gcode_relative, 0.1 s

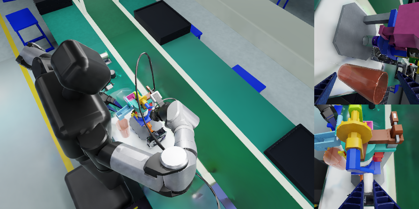R 312 -82 323, -6 70 -71, 100 7 -1, 15. L 186 131 149, 53 -61 -59, 28 -53 80, 102. Camera 26 -536 1228, 29 45 -84, 83 -55 0

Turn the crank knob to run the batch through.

T1 G91 G1 X2.2 Y0.2 Z6.0 A0.0 B0.0 C0.0 S0.0
T2 G91 G1 X0.0 Y0.0 Z0.0 A0.0 B0.0 C0.0 S103.1
